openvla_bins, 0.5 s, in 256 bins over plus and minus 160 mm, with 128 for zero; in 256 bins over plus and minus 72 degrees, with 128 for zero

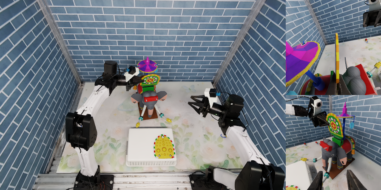R 257 30 737, -87 -35 35, 50 -66 57, 40. L -6 -82 792, 96 -3 28, 14 91 -39, 4. Camera 882, 1 -64 -77

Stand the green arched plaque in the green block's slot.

128 128 128 128 128 128 110 127 137 136 125 128 128 0
